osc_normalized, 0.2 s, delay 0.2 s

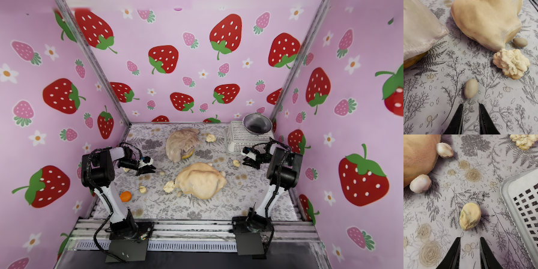R 332 -334 59, 26 66 -71, 93 -37 0, 24. L 309 234 56, -4 -82 -57, -100 5 0, 19. Camera -133 -60 899, 64 -1 -77, -4 -100 -2

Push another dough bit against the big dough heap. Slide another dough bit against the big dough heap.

[-0.003, 0.006, -0.071, -0.051, 0.024, -0.006, 0.49, 0.004, -0.003, -0.060, 0.058, -0.005, 0.005, 0.62]
